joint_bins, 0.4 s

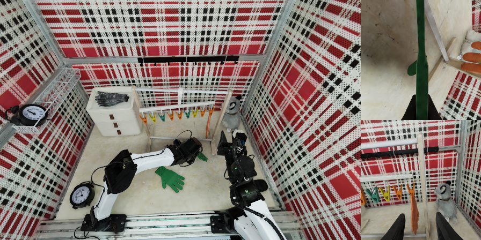R joints 19 34 31 10 18 3, 285 -265 341, 99 0 11, 1 -100 -10, 41. L joints -57 123 92 -17 -15 -101, 346 -143 87, 56 -40 -72, 54 -49 69, 8. Camera -122 -62 885, 67 1 -75, 1 -100 0

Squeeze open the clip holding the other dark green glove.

128 128 128 128 128 128 119 129 121 115 126 129 127 0
